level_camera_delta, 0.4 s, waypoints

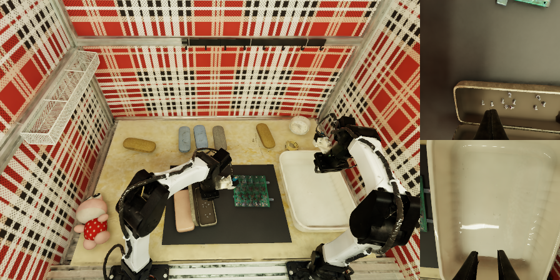R 430 720 452, -2 99 16, 99 0 12, 19. L 7 832 405, 4 100 8, 18 7 -98, 1. Camera 895, 1 77 64, 100 -1 0

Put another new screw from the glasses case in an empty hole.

R500500500500500500501 L534461480523475468499
